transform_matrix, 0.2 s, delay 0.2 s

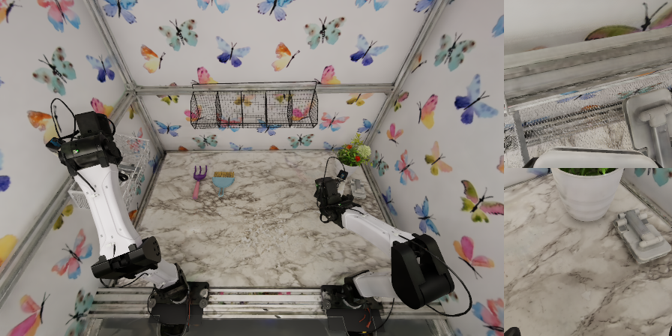R 350 -290 147, 73 -43 -53, -51 -86 1, 90. L 230 501 410, 26 68 -68, 96 -24 13, 64. Camera -148 28 881, 65 3 -76, 3 -100 -2
right matrix: 0.467 -0.506 0.725 0.350 -0.261 -0.862 -0.434 -0.290 0.845 0.013 -0.535 0.147; gripper: 0.090
left matrix: 0.075 0.962 0.263 0.230 0.693 -0.240 0.680 0.501 0.717 0.131 -0.684 0.410; gripper: 0.064

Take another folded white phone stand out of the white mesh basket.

right matrix: 0.466 -0.507 0.725 0.350 -0.261 -0.862 -0.435 -0.290 0.845 0.013 -0.534 0.147
left matrix: 0.069 0.952 0.300 0.237 0.679 -0.265 0.685 0.502 0.731 0.156 -0.664 0.418; gripper: 0.023
